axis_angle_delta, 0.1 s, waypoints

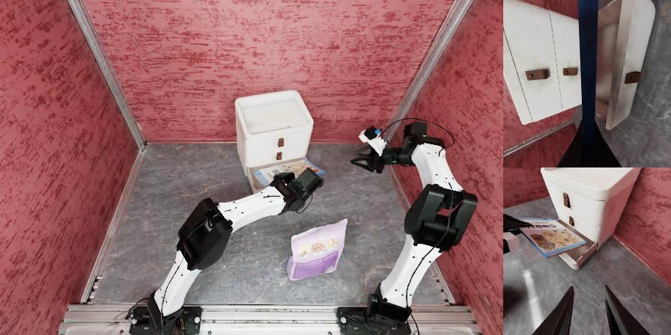R 474 -320 212, 45 69 -57, 84 -54 1, 42. L 413 -48 158, 82 11 -56, -54 -17 -82, 9. Camera -123 60 879, 64 -1 -77, 0 -100 1

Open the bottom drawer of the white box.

right position: 0.0 0.0 0.0; rotation: -0.40 0.52 -0.75 0.3
left position: 1.8 0.1 -2.9; rotation: 0.89 0.29 -0.35 1.2; gripper: 0.0
